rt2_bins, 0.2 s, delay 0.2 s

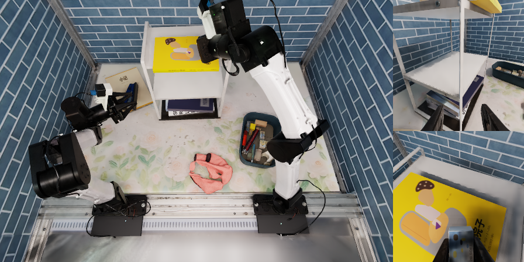R 417 -16 407, 73 38 -57, 46 -89 0, 25. L 345 253 227, 50 -86 0, -86 -50 2, 45. Camera -110 9 845, 46 0 -89, -1 -100 0

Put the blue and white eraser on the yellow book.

0 131 135 117 125 132 131 204 128 128 128 128 128 128 129
